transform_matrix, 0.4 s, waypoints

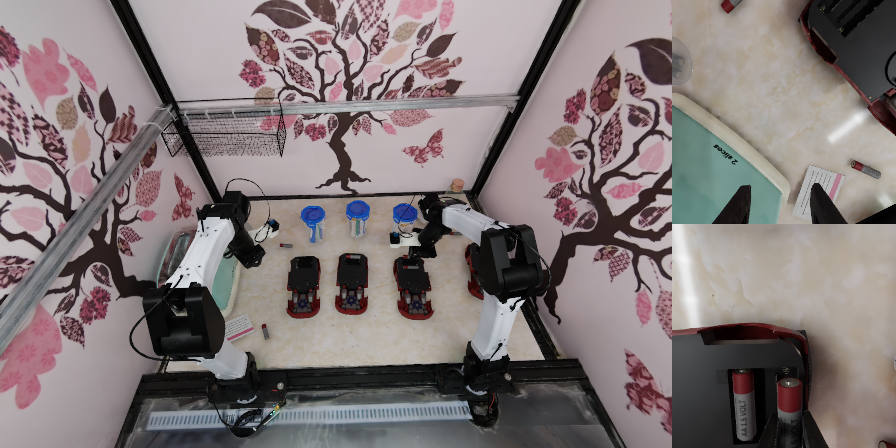R 366 -206 79, 4 28 -96, 100 -7 2, 14. L 310 304 181, 18 0 -98, -70 -70 -13, 39. Camera -150 49 860, 65 0 -76, -3 -100 -3
right matrix: 0.065 0.997 0.039 0.366 0.958 -0.073 0.278 -0.206 0.280 0.020 -0.960 0.079; gripper: 0.014
left matrix: 0.690 -0.701 0.179 0.310 -0.712 -0.702 -0.003 0.304 0.127 -0.126 -0.984 0.181; gripper: 0.039

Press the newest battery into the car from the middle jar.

right matrix: 0.067 0.997 0.030 0.364 0.957 -0.073 0.280 -0.206 0.282 0.010 -0.959 0.073; gripper: 0.028
left matrix: 0.690 -0.701 0.179 0.309 -0.713 -0.702 -0.004 0.304 0.128 -0.125 -0.984 0.181
